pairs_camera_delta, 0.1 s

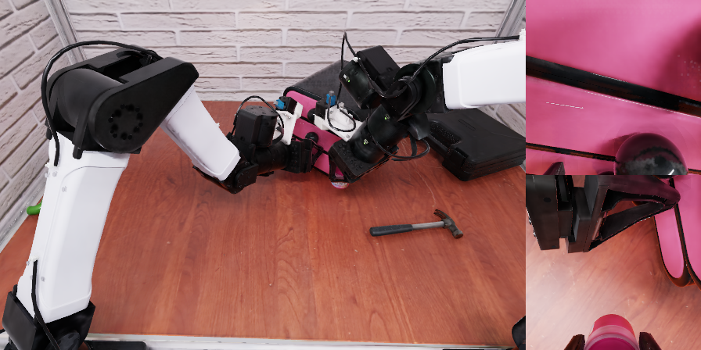R 149 -5 588, -22 44 87, 82 -41 41, 33. L 99 -59 708, 70 -18 69, 71 20 -67, 57. Camera 502, -1 -73 -68

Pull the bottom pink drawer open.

R: position x=-1 y=-13 z=-6 rotation rx=+1.6 ry=-1.1 rz=+0.5 grip=-10 | L: position x=+5 y=+23 z=+16 rotation rx=-2.9 ry=-1.0 rz=+1.9 grip=+1
